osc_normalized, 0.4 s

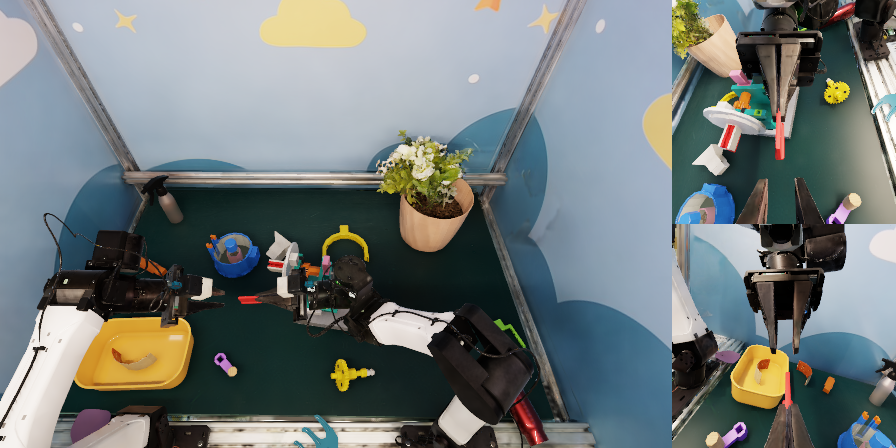R 221 81 251, -7 100 3, 96 6 28, 3. L 207 164 274, 22 -83 -52, -95 -6 -30, 21. Camera -117 -63 898, 63 0 -77, 0 -100 0

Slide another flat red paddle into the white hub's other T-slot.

[0.002, -0.001, 0.002, 0.000, 0.002, 0.007, 1.00, 0.003, -0.003, 0.005, -0.007, -0.010, -0.004, 0.56]
